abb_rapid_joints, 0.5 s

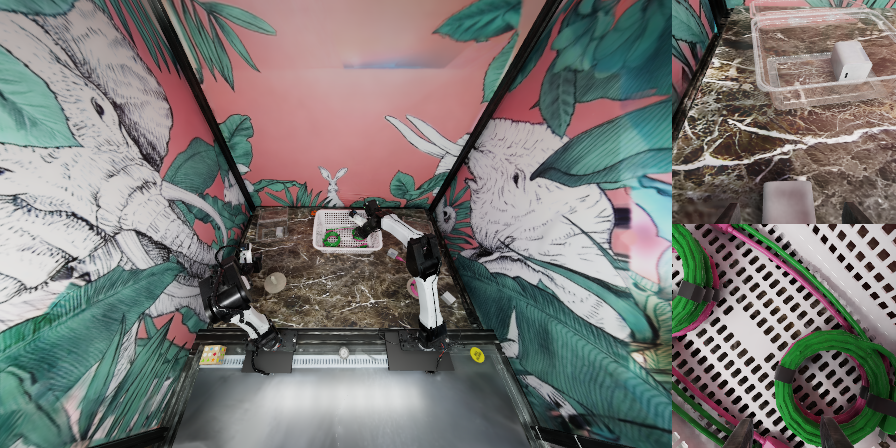R joints 22 129 108 -44 -12 -25, 487 -74 83, 30 35 -89, 75 -66 -1, 37. L joints 37 95 26 37 30 18, 349 451 67, 89 2 -46, 2 -100 1, 55. Camera -119 63 900, 63 -1 -77, 0 -100 2
T_ROB_R: MoveAbsJ [21.9,129.4,107.8,-44.0,-12.5,-24.8], vmax, fine, tool0;
T_ROB_R: g_MoveTo 37.3;
T_ROB_L: MoveAbsJ [37.3,95.2,25.6,36.7,30.0,18.1], vmax, fine, tool0;
T_ROB_L: g_MoveTo 54.9;

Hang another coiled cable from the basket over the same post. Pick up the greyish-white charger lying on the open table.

T_ROB_R: MoveAbsJ [22.7,130.2,108.0,-42.4,-11.8,-23.6], vmax, fine, tool0;
T_ROB_R: g_MoveTo 38.2;
T_ROB_L: MoveAbsJ [37.3,95.2,25.6,36.7,30.0,18.0], vmax, fine, tool0;
T_ROB_L: g_MoveTo 53.7;
